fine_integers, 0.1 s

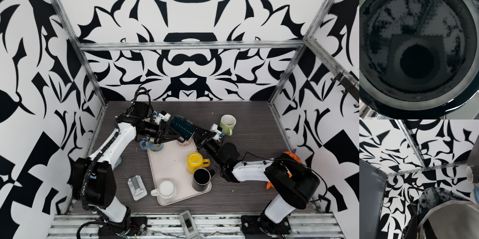R 342 -3 255, 74 63 23, 3 31 -95, 9. L 302 72 250, -5 -94 -34, 3 -34 94, 15. Camera -119 64 893, 62 -1 -78, -1 -100 0
34198,-295,25526,-11665,7035,-5474,890,30184,7209,24964,19171,-124,-698,1478

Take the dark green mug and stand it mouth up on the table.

34282,-238,26125,-11497,7076,-5535,0,29879,7306,24732,19251,-283,-774,4200
